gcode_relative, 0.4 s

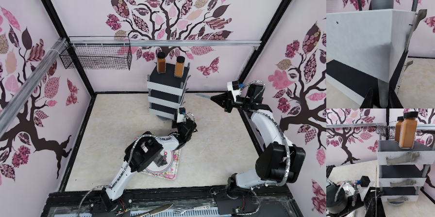R 365 -226 333, 34 94 -7, 94 -35 -3, 2. L 429 -68 140, 99 10 -10, 10 -99 -4, 21. Camera -112 80 870, 62 -7 -78, -9 -100 2

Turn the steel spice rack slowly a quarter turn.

T1 G91 G1 X0.0 Y0.0 Z0.0 A0.0 B0.0 C0.0 S0.0
T2 G91 G1 X-4.6 Y18.8 Z-0.5 A-0.1 B0.1 C-5.2 S20.0
